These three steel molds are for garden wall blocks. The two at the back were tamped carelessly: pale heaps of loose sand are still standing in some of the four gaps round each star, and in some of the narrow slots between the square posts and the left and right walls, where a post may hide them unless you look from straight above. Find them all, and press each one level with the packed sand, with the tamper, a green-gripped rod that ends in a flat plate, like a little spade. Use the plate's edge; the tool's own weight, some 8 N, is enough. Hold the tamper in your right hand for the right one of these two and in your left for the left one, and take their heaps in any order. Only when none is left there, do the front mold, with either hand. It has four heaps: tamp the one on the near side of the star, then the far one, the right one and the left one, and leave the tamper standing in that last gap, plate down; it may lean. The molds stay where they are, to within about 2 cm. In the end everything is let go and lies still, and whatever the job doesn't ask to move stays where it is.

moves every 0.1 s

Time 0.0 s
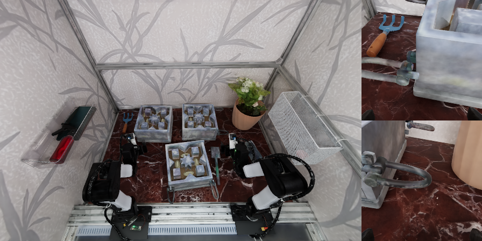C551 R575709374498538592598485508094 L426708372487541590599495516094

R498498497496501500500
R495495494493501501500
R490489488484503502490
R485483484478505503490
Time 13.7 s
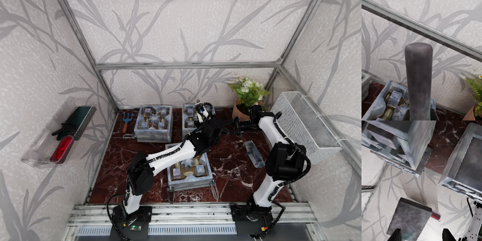C551 R555673373411542516507548413039 L522635379486504599591462515015

R473491519576477489500 L429481514498501513490
R472488521583477487500 L429491516497502515490
R471486519587478486500 L428499518497503516490
R470485517590478486500 L428501519498504515490
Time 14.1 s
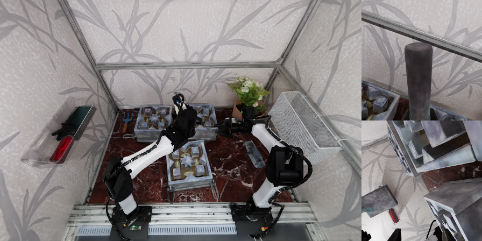C551 R546677376411539522530589466039 L494631385480505598594473521015

R470480512592480487500 L429503518499505514490
R471475508593481488500 L430501518500505513490
R472470501591484489500 L434501518501506511490
R474466496590485491500 L437501518502507511490
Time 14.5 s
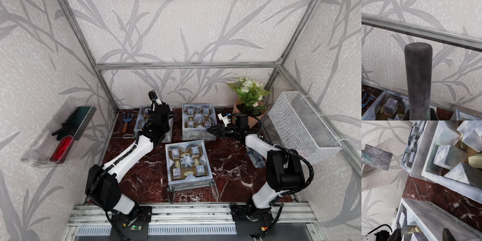C551 R536680374409529529540583540039 L465634392475507597595485526015

R477463490585488493500 L442503517503507510490
R479462486581490494500 L445504517503508511490
R483462484572493496500 L453503516504508510490
R485462483565495498500 L459501515505509510490
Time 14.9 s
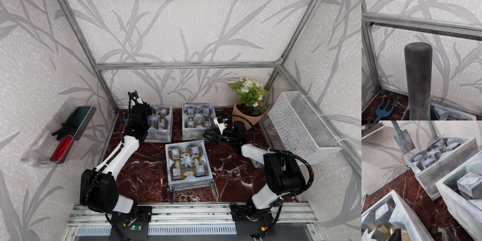C551 R530679369407516532536539585039 L440640397471509595595493529015

R490463486552497500500 L469497512506509508490
R494466488541498501500 L476495511507509508490
R497469493529499501500 L488493510507508507490
R498473494521499501500 L496494509506508506490
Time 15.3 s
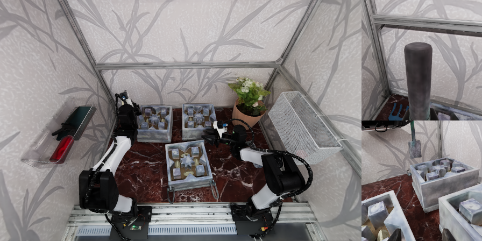C551 R528675367406507533533511594039 L427641398472507596596497529015

R498477495515500502500 L504495508506508505490
R498480494511500502500 L508496508505507505490
R498481494509500502500 L510497507505506504490
R499483495508500502500 L509498507504505504490
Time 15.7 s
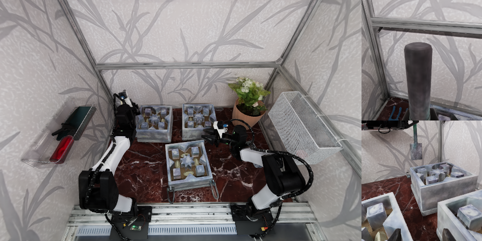C551 R528673366406504533533505594039 L427640399474506596597497526015

R499485496507500502500 L508498506504504504490
R500491498505500501500 L508498506504504504490
R500497499 L506498506504504503490
L503498505504502502490
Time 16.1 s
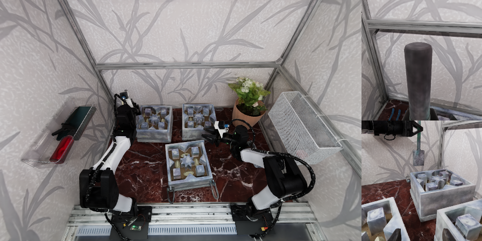C551 R528670365406501533533500594039 L428641400477505597597499523015

L502496503503502501490
L502494501503501501490
L500492500503500500490
L500492499503500500490
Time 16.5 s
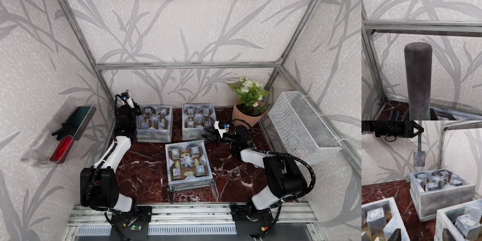C551 R528670365406501533533500594039 L429642400478504598598500522015

L499493499
L499494499
L500494499
L500505500
L500515501
L500525502
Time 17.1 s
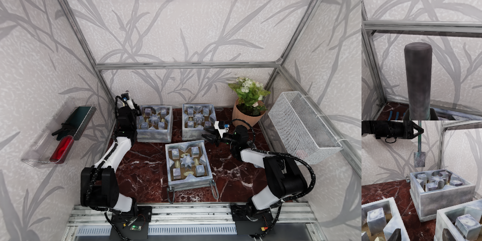C551 R528670365406501533533500594039 L429643400478503598598500522015

L500531502
L499535503
L499535502
L500540501498499500490
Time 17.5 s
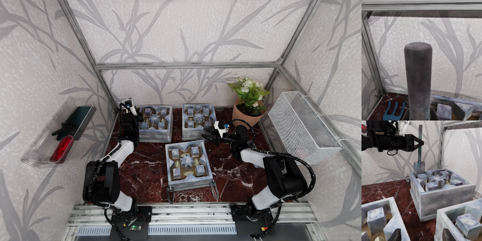C551 R528670365406501533533500594039 L429657400478506597598501522015

L500544500494500500490
L499553498488499501490
L499573496480499501490
L499593493473499501490
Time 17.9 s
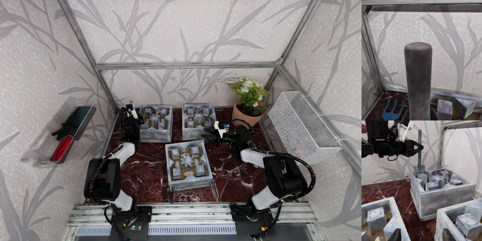C551 R528670365406502533533501594039 L429661400478504598598500522015

L498611489466500501490
L498614485463500502490
L498622482458500502490
L499584491471499501490
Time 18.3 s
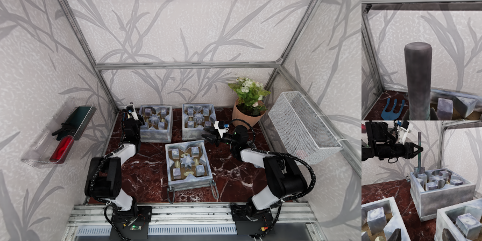C551 R528670365406502533533501594039 L429663400478503598598500522015

L500546500483499500490
L500503502493500500490
L499460504502500499490
L499439504
L500419501
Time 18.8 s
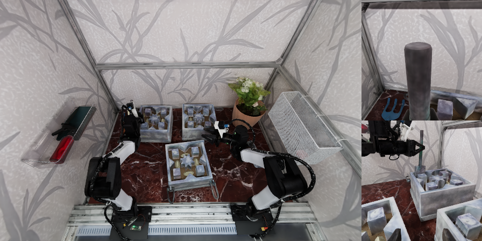C551 R528670365406502533533501594039 L429658402478506597598501522015

L505417504505499499490
L509427507505499499490
L515461519503499499490
L522495529
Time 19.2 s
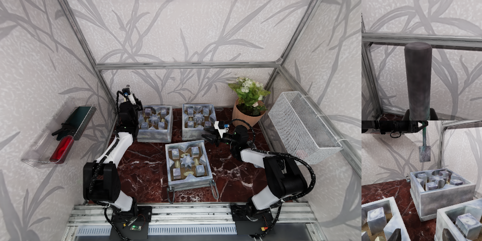C551 R528670365406502533533501594039 L431636405478497598598499522015

L521523534496498499490
L517538534494498499490
L507537520496497499490
L499523508501496499490
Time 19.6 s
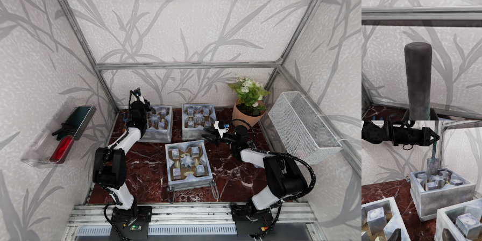C551 R528670365406502533533501594039 L439652416480507598598502519015

L495512500506496498490
L494515497507496498490
L496532499501497499490
L497549500494497500490
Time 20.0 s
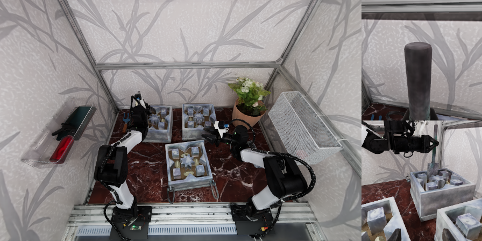C551 R528670365406502533533501594039 L438658415479503598598501521015

L497565499486498501490
L496575496480498502490
L496594493473498503490
L496614490466498504490
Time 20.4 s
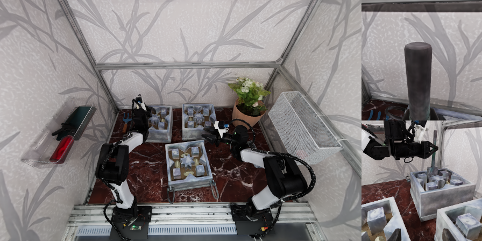C551 R528670365406502533533501594039 L438661415479503598598501521015

L496621487462498505490
L495627484459498505490
L497587492471498503490
L498547500484498501490
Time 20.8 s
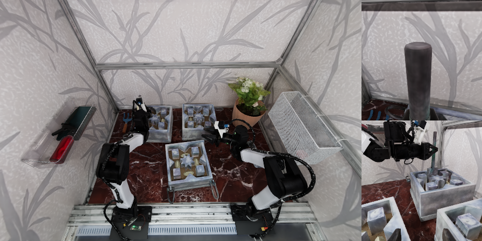C551 R528670365406502533533501594039 L438663414478502598598501522015

L498502501493499500490
L498459502502499498490
L498438502
L499418500503499498490
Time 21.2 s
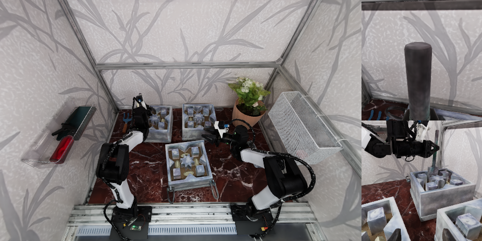C551 R528670365406502533533501594039 L438659417478506597598502522015

L494415504505499498490
L489422507506499498490
L483452518504499498490
L477483529
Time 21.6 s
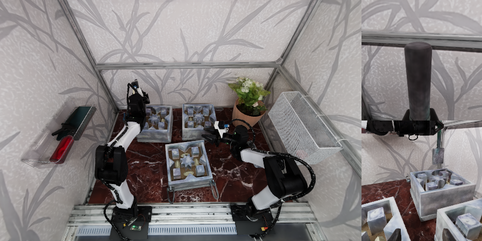C551 R528670365406502533533501594039 L436637421478496597597499522015

L478513534497499499490
L482535535493500500490
L493534523493501499490
L500514512496502499490
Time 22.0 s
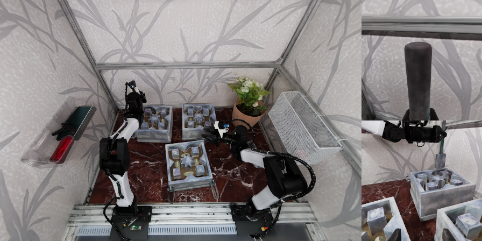C551 R528670365406502533533501594039 L429649430475504597597501525015

L502489503
L502473499506502499490
L501472498506501498490
L501472498506500498490
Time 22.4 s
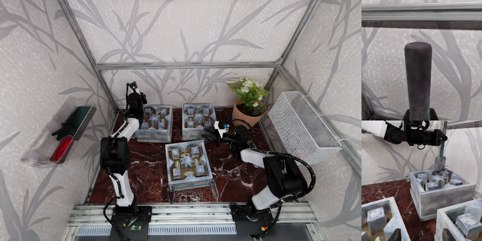C551 R528670365406502533533501594039 L430651431476505597597502524015

L500473498506500499490
L499479497504500499490
L499487497
L500492496
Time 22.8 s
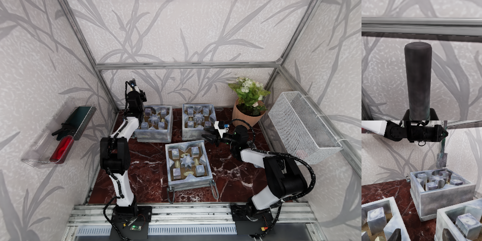C551 R528670365406502533533501594039 L430647432476502597597500524015

L500493496
L500493497
L500494497
L500495497
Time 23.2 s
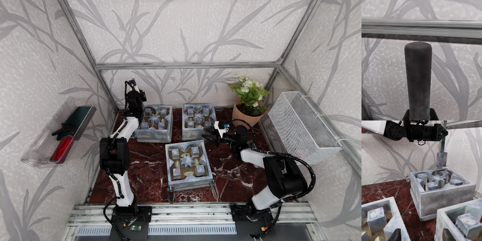C551 R528670365406502533533501594039 L430645431477502597597500523015

L500497498
hold
L500504501
L500505501
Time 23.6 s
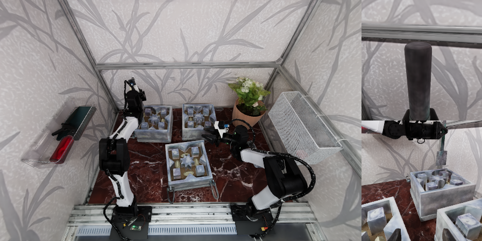C551 R528670365406502533533501594039 L430644431477501597597499523015

L500505501
L500504501
L500504501
L501504501
L501515503
L500527504
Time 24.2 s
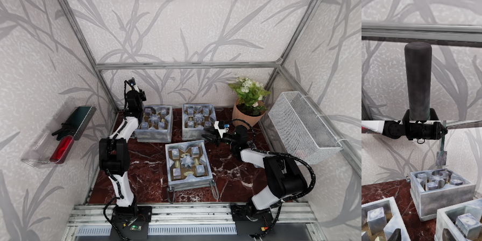C551 R528670365406502533533501594039 L430644430477501597597499523015

L499540504
L499553504
L500571505493500500490
L501584507488500501490
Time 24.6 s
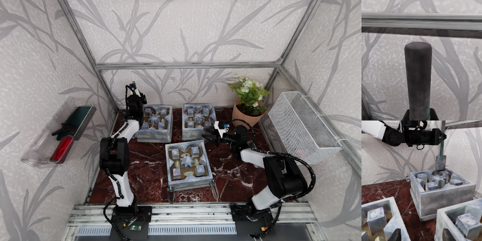C551 R528670365406502533533501594039 L430649430477500597597499523015

L501599506481500501490
L500611503476500501490
L499617497472499502490
L498631492467499503490
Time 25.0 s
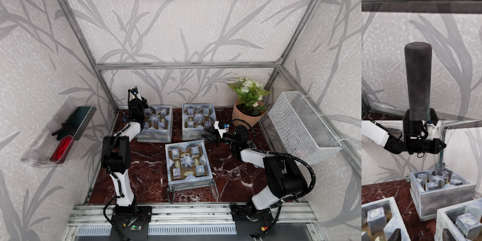C551 R528670365406502533533501594039 L430660430477505597597500523015

L498642489463499503490
L498652486458499503490
L499603494472499502490
L499556501486499501490
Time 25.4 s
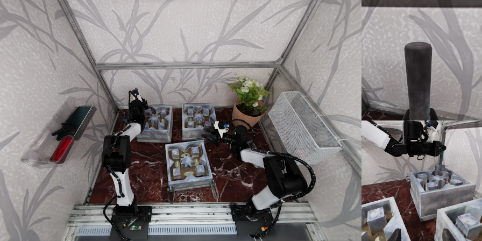C551 R528670365406502533533501594039 L430662430477505597597500523015

L499509502496500501490
L499462503505500500490
L499442503505499500490
L499422502505499500490
L506427495505499500490
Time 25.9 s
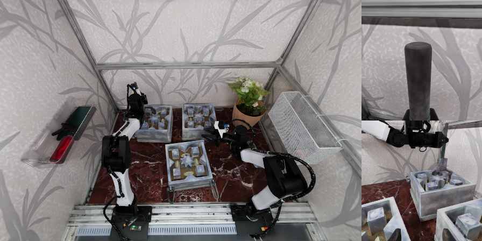C551 R528670365406502533533501594039 L430649433477503597597499523015

L513442488503499500490
L530473480
L545501479496500501490
L557523477493500501490
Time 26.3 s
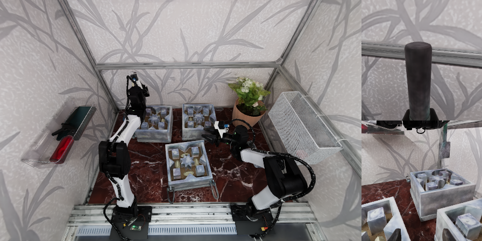C551 R528670365406502533533501594039 L439632427478496597598497522015

L562536474492500501490
L557541474492498502490
L548538474494496502490
L529528479498493501490
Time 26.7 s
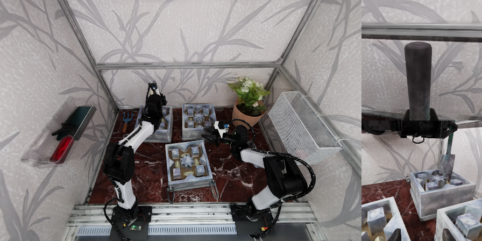C551 R528670365406502533533501594039 L464644419485504599599501515015

L516519482501492500490
L500519488503492500490
L489525493503492500490
L486536496501493500490
